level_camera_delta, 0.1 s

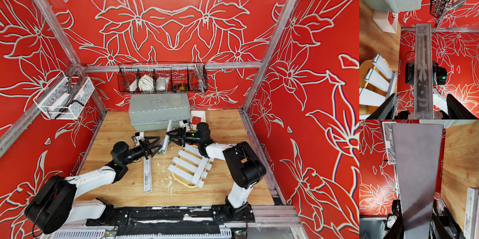R -72 635 459, -99 2 14, 1 100 -3, 32. L -125 637 416, 86 4 52, 3 -100 4, 66. Camera 859, -2 74 67, 100 3 0

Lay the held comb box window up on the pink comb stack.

R501496501501500501493 L518494500502508498499
